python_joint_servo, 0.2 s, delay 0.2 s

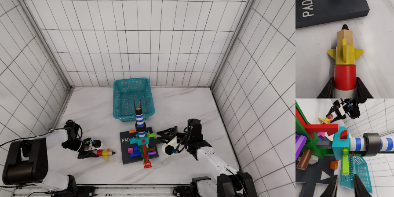R joints 7 65 24 8 -64 -94, 237 -123 164, 25 93 -25, 50 10 86, 26. L joints 7 87 37 -45 37 99, 199 224 33, -1 -62 -78, -100 1 1, 33. Camera -123 -60 886, 65 0 -76, 0 -100 0
right.servo_j([0.123, 1.135, 0.420, 0.131, -1.109, -1.647])
right.gripper.move(0.026)
left.servo_j([0.120, 1.516, 0.644, -0.788, 0.652, 1.723])
left.gripper.move(0.033)

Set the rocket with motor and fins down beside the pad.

right.gripper.move(0.025)
left.servo_j([0.131, 1.511, 0.592, -0.711, 0.672, 1.731])
left.gripper.move(0.022)
